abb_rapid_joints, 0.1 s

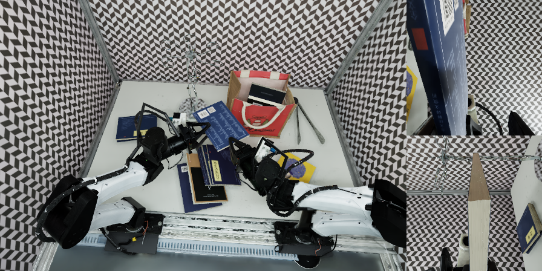R joints 65 67 22 44 32 89, 232 -28 233, 85 53 -1, 0 -2 -100, 8. L joints -31 63 23 43 27 -89, 264 59 250, 53 -85 3, -3 2 100, 46. Camera -170 45 867, 55 3 -83, 6 -100 0
T_ROB_R: MoveAbsJ [64.7,66.6,22.5,44.1,32.4,89.0], vmax, fine, tool0;
T_ROB_R: g_MoveTo 8.4;
T_ROB_L: MoveAbsJ [-31.0,63.4,22.7,43.2,26.7,-89.0], vmax, fine, tool0;
T_ROB_L: g_MoveTo 46.0;

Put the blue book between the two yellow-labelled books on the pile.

T_ROB_R: MoveAbsJ [64.4,67.3,22.2,47.0,31.0,77.5], vmax, fine, tool0;
T_ROB_R: g_MoveTo 0.0;
T_ROB_L: MoveAbsJ [-22.6,48.9,15.6,29.8,35.3,-88.9], vmax, fine, tool0;
T_ROB_L: g_MoveTo 45.9;
